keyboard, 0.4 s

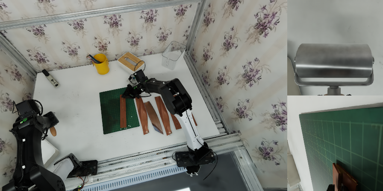R -139 856 495, -81 58 -8, 58 81 6, 6. L -490 741 275, -29 89 35, 78 1 62, 22. Camera 877, -1 86 51, 100 1 0

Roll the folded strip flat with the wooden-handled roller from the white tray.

R> r1 L> d99 f3 w44 k9 e11 l6 x22
